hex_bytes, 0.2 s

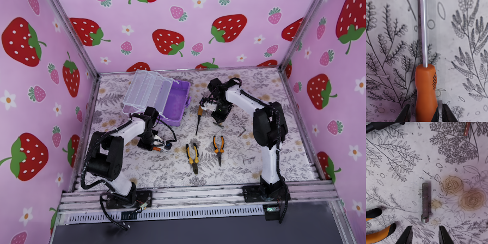R 163 910 531, 0 100 0, 53 0 85, 28. L -184 950 405, 0 100 -1, -33 -1 -94, 32. Camera 971, -2 87 49, 100 3 0

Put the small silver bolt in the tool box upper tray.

7F97FB8968017F7809B2D800800800800800800C81
